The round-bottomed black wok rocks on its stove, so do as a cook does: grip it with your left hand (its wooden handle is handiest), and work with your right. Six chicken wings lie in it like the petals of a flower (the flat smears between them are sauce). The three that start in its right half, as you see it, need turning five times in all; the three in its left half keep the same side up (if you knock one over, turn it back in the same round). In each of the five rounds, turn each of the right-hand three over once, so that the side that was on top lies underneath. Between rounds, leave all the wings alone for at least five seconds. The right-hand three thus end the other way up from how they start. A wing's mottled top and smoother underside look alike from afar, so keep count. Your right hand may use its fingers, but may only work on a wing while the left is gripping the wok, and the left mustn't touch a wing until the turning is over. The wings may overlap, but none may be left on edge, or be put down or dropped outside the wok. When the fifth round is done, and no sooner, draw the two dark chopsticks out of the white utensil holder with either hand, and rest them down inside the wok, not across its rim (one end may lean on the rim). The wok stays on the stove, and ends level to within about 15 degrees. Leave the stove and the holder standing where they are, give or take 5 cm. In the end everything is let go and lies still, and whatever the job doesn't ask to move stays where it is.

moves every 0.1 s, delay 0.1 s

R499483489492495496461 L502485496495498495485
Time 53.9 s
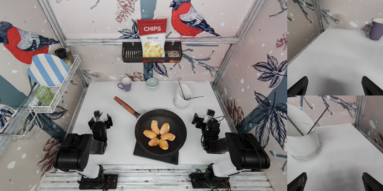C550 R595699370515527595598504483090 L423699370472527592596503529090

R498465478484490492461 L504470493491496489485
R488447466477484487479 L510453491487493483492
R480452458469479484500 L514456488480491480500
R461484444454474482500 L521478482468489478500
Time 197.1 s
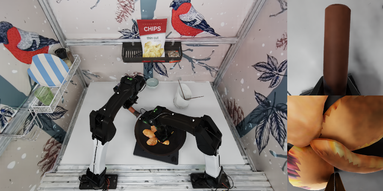C550 R534704329535594493578475557000 L468680376472594518560502580031

R502503499502501502500
R496501495498503507500
R490500490495504511500
R484500485491505516500
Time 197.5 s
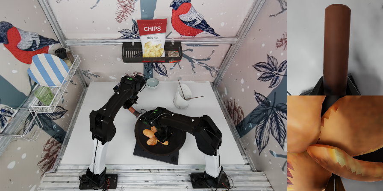C550 R534706329533594492579477556000 L468680376472594518560502580031

R479500481488506519500
R483496486492503515500
R489492492496501509500
R492484499500499504500
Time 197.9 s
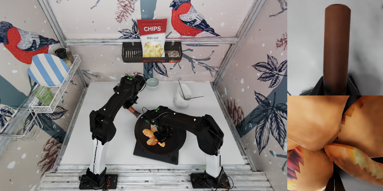C550 R530706326521596483585491552000 L468680376472594518560502580031

R493476504502498502500
R490474506503506508540
R491478503503513513540
R490490499502519518536
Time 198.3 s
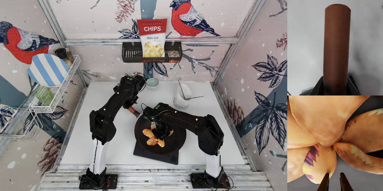C550 R526701329515598484586495551028 L468680376472594518560502580031

R486496502503523522514
R486498502503517518507
R487499503502511512500
R489498502502505508500
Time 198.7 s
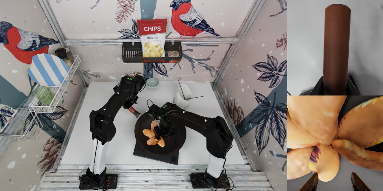C550 R524700329498599484594508534053 L468680376472594518560502580031

R494497501502503505500
R497497500502502503500
R499497499502501503500
R500497499
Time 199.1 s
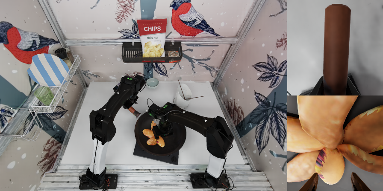C550 R522701329494599485594511532053 L468680376472594518560502580031

R500496499
R499497500
hold
hold
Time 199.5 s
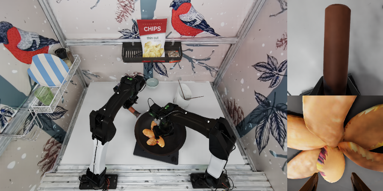C550 R522699329491599486594513531053 L468680376472594518560502580031

hold
R500498498499495498494
R499495496499489496494
R498495493499483494492
R497496490499479493495
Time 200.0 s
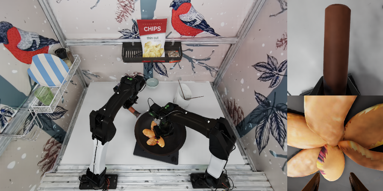C550 R522698329492599486593513534046 L468680376472594518560502580031

R498505488498477491500
R501510489498477490500
R503511494498483492500
R503510497499489494500
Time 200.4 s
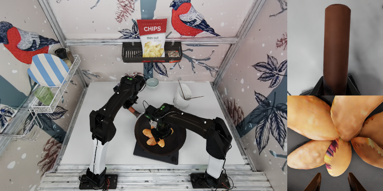C550 R520698325499599484586509551043 L468680376472594518560502580031

R503512498500493495500
R502517497500495496500
R502521496499496496500
R501521496500496496500
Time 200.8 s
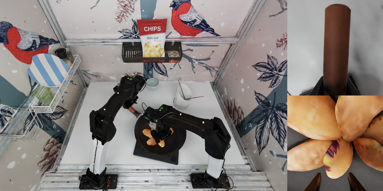C550 R521700324501599484584508554043 L468680376472594518560502580031

R499518498500496497500
R499517498500496497500
R500515499500497497500
R500513499500497497500
